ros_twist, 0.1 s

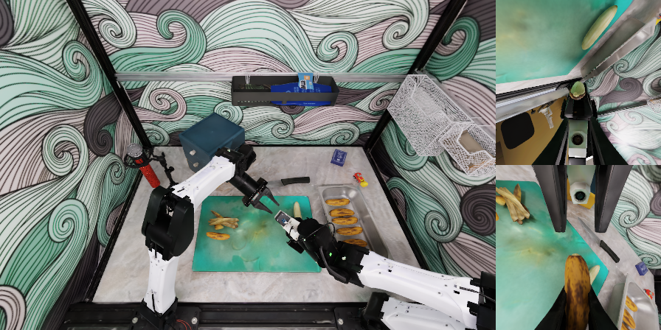R 263 -86 120, 77 30 -56, 60 -64 48, 25. L 294 -22 174, -37 -74 -56, 60 -65 47, 28. Camera -58 58 799, 65 0 -76, 0 -100 0

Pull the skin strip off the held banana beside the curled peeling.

right_twist: {linear: {x: -0.007, y: 0.000, z: 0.009}, angular: {x: 0.03, y: 0.00, z: 0.02}}
right_gripper: {position: 0.024}
left_twist: {linear: {x: -0.010, y: -0.005, z: -0.017}, angular: {x: 0.05, y: 0.01, z: 0.01}}
left_gripper: {position: 0.029}
